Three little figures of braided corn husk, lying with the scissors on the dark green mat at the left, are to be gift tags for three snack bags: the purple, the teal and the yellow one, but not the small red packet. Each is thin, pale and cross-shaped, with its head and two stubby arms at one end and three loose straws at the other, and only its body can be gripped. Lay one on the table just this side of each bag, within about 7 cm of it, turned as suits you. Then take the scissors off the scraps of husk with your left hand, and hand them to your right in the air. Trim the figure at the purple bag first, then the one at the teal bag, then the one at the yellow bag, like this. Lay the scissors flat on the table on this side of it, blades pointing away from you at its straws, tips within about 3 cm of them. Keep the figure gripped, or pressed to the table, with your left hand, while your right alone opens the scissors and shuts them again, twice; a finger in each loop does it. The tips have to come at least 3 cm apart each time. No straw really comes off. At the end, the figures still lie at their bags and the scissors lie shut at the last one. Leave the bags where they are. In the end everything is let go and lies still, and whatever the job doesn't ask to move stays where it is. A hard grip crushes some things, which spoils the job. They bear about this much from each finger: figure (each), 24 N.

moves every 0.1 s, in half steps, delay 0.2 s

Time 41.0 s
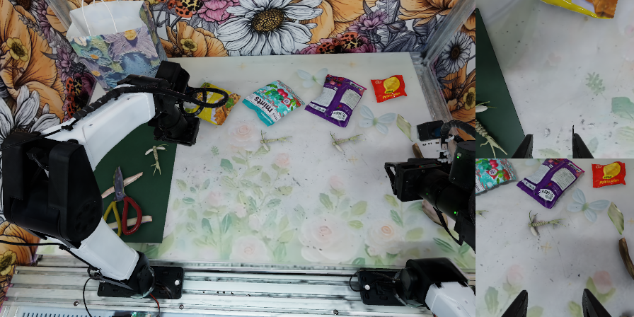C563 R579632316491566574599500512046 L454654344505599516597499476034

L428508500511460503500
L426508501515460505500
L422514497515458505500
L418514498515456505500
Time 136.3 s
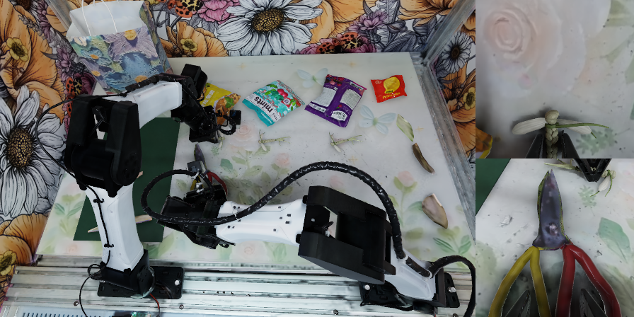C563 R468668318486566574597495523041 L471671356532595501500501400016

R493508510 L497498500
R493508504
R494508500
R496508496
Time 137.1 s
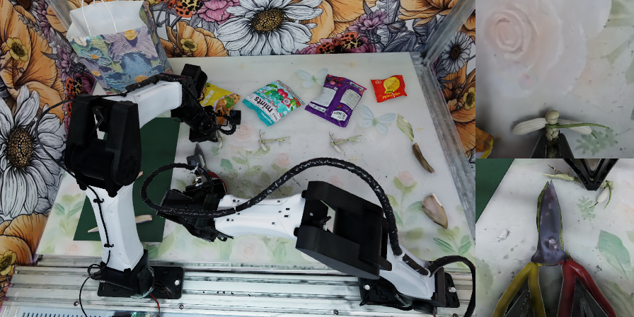C563 R468667322487566574597495522042 L471671356532595501500501400010

R497510494496498498512
R499506496497498500506
R500504497
hold
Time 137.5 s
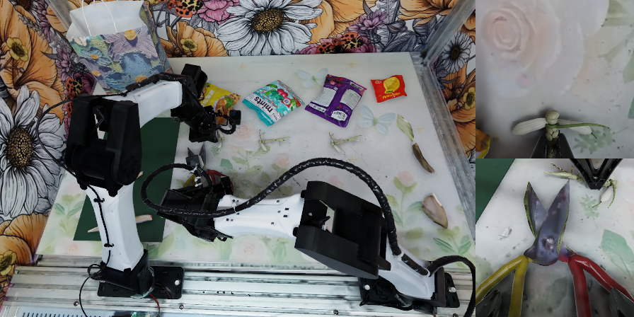C563 R467668321486566573597495523091 L471671356531595500500499400010

hold
hold
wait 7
R504500499
R504500499499500499460
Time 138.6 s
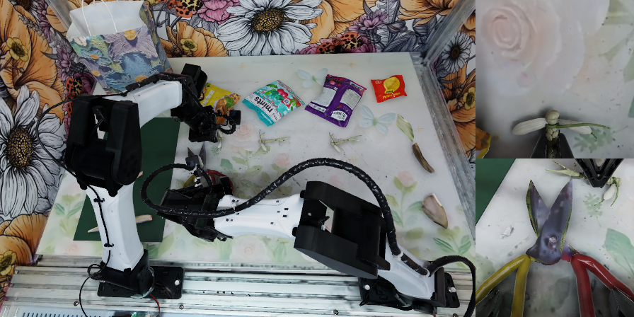C563 R467668321485567573597496524092 L470671356531595500500500400010

R504500499499500499460
R504500499500500497460
R506498500500502497460
R506498500500502497460
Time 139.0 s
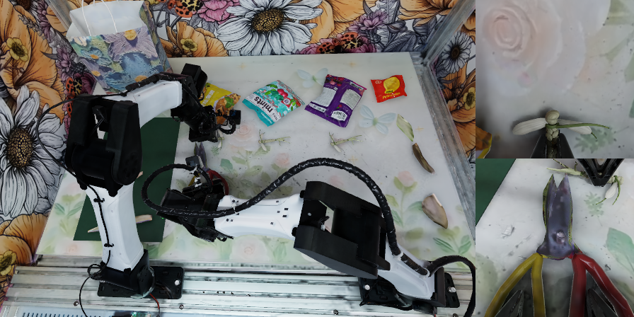C563 R466669321484567573597496524049 L470671356531595500500500400010

R504498499500500497465
R504498499500500497465
R504498499500500497465
R503498500
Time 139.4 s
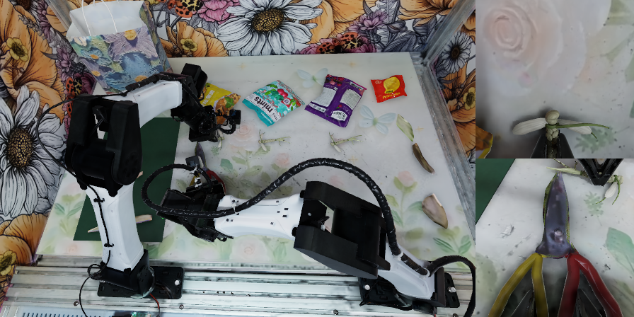C563 R466669321485567573597496524035 L470671356531595500500500400010

hold
hold
hold
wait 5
R499498501501506501514
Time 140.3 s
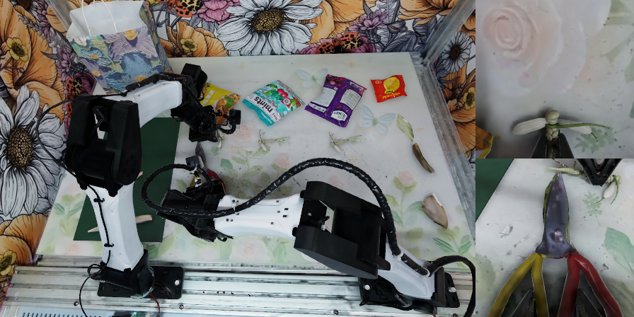C563 R467669321485567573597495524035 L470671356531595500500500400010

R500498503501512501508
R498498504500512503507
R490500507501508507500
R487506507503506509540
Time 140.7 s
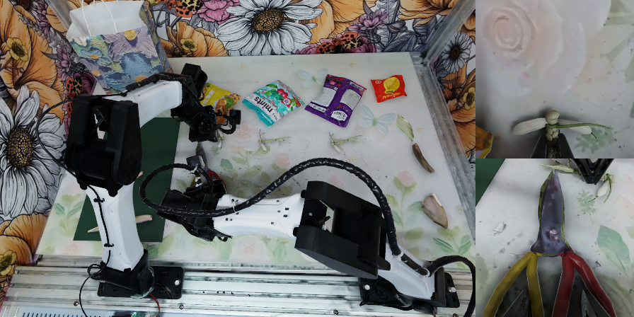C563 R468668321489568572597492522044 L470671356531595500500500400010

R487510507504506507540
R484508507504504510531
R484508507504504510511
R484506507504504510506
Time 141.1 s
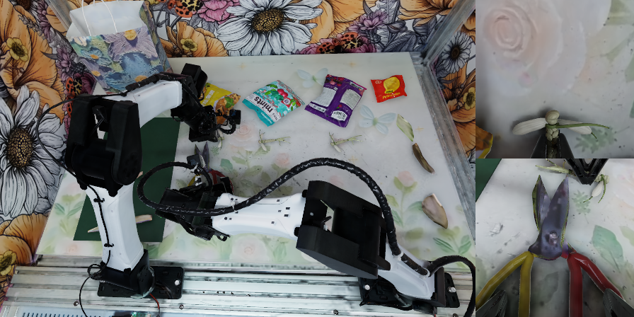C563 R469668321490569572597491521084 L470671356531595500500500400010

R486502505503502509500
R490502504
R494502500
hold
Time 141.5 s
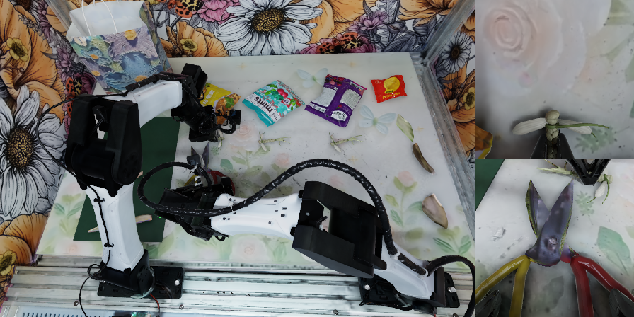C563 R468668321490568573598494519092 L470671356531595500500500400010

hold
hold
hold
R501500499499500499460
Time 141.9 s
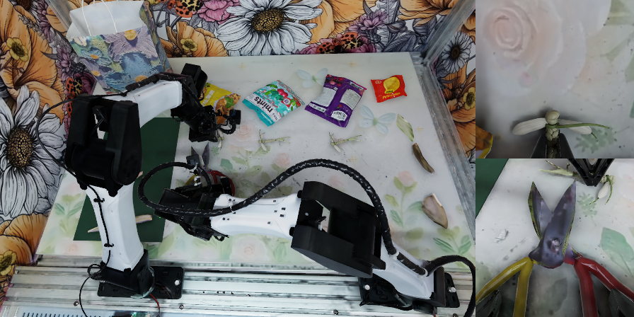C563 R467668322489567573598496519092 L470671356531595500500500400010

R501502499499500499460
R501502499499500499460
R501502499499500499460
R501502499499500499460
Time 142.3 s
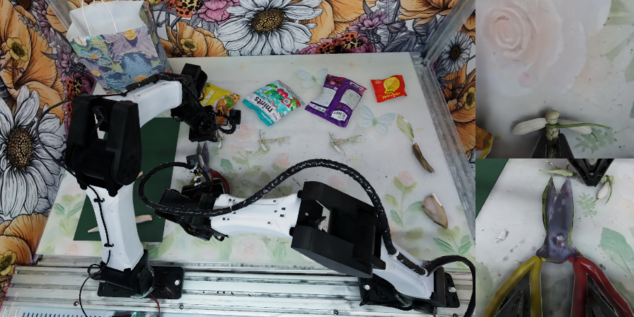C563 R467668322489567573598496519049 L470671356531595500500500400010

R501502499499500499465
R500502497499500499465
R501502499499500499465
R501502499500500500514 L500500497499500501524
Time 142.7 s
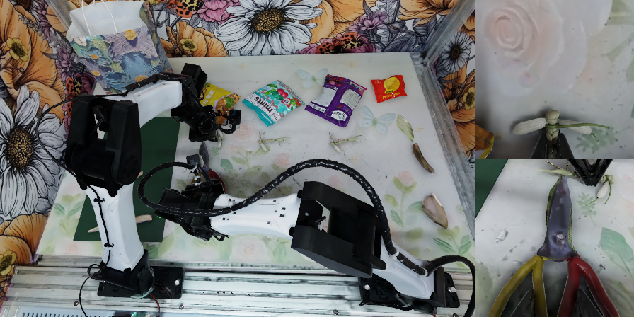C563 R467668322489567574598495519036 L470671357531595500500500400010

L500500497499500501524
L500500497500500500513
R501502499500500500492
R501502499500500500491
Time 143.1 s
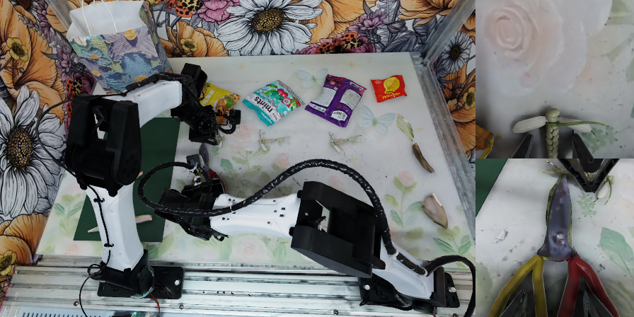C563 R467668322489567573598495519048 L470671357531595500500500400034

R501502499500500500494
hold
hold
hold
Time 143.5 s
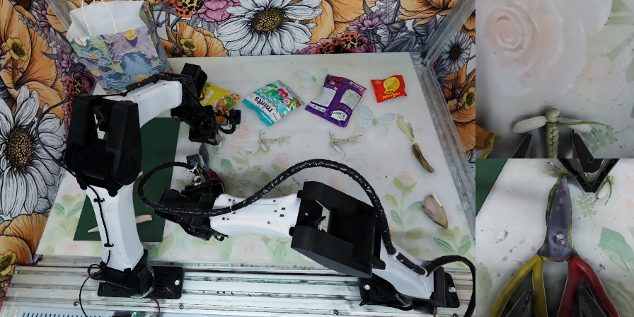C563 R467668322489567573598495519040 L470671356531595500500500400034

R502484496 L500482497
R502464493 L501464499
R503434486 L494434497
R503404486 L490406504
R503370477 L466378505
R496338473503498506500 L438366501
R495360477505498509500 L444402493
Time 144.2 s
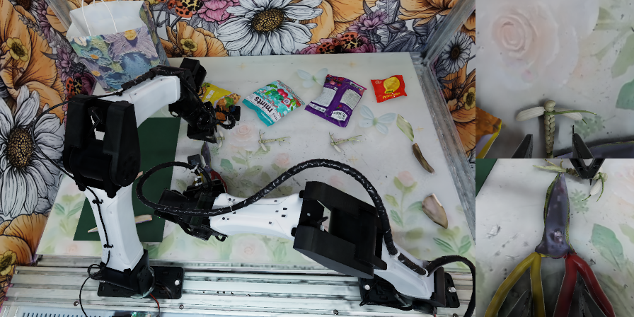C563 R469667321492569572598492518040 L470665356531595499500499400034

R499400487504500507500 L466444485
R509444495 L492478480493504501500
R508464500 L506490483494506500500
R501462501 L506490492
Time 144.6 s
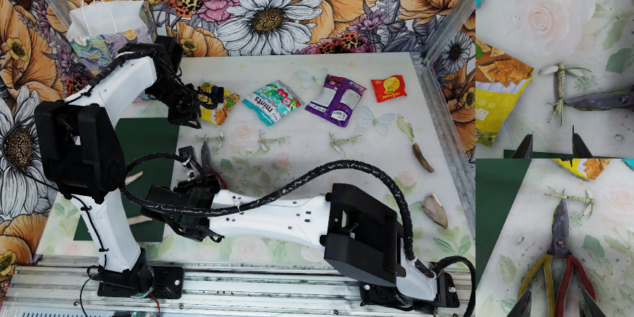C563 R468652317490568572598494519040 L461651358531595502503501400034

R500462503504502504500 L506490497
R497462503506500506500 L506490500
R496464504506500506500 L504492502
R497472503504500504500 L504494502
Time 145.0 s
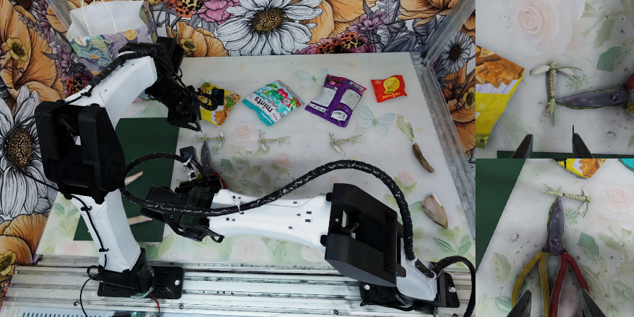C563 R469652317491569572598493519040 L461651356530595500501499400034

R496482501
R497494500
hold
R500504497
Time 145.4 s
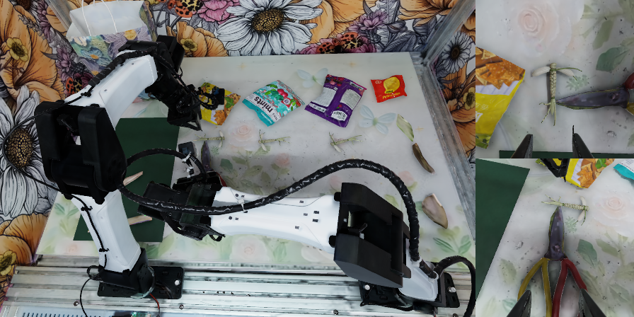C563 R468647318490567574598495518040 L462650357530595500501500400034

R500504497
hold
hold
hold
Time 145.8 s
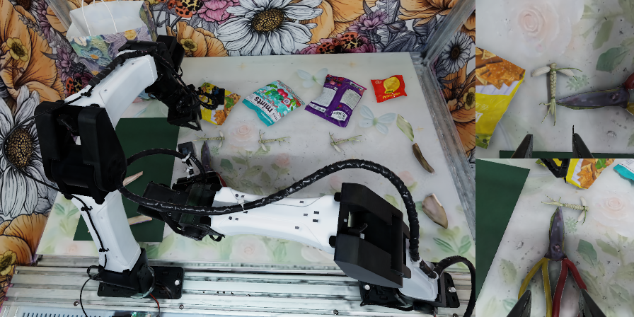C563 R468647318490567574598495518040 L462650357530595500501500400034

hold
hold
hold
hold
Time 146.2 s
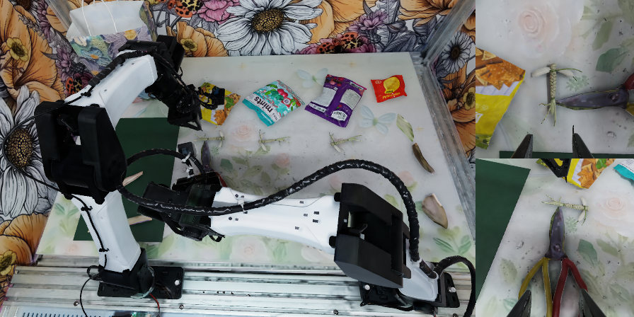C563 R468647318490567574598495518040 L462650357531595500501500400034

hold
hold
hold
hold
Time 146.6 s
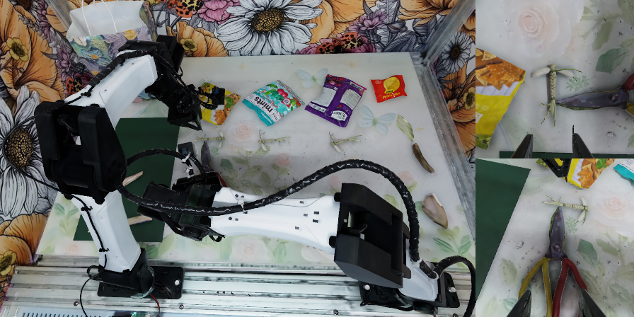C563 R468647318490567574598495518040 L462650357531595500501500400034

done
